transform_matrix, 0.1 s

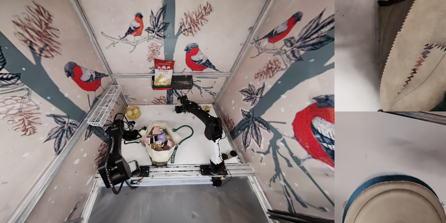R 517 -65 160, 55 26 -79, 31 -95 -10, 61. L 220 280 174, 25 -53 -81, -5 -84 54, 10. Camera -120 59 884, 65 -1 -76, -2 -100 0
right matrix: 0.778 0.307 0.549 0.517 0.187 -0.946 0.264 -0.065 0.600 -0.103 -0.793 0.160; gripper: 0.061
left matrix: 0.966 -0.050 0.254 0.220 0.096 -0.841 -0.532 0.280 0.240 0.538 -0.808 0.174; gripper: 0.010

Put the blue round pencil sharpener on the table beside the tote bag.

right matrix: 0.666 0.306 0.681 0.576 0.152 -0.949 0.277 -0.062 0.730 -0.081 -0.678 0.152; gripper: 0.021
left matrix: 0.966 -0.049 0.253 0.220 0.096 -0.842 -0.531 0.280 0.239 0.538 -0.809 0.174; gripper: 0.005
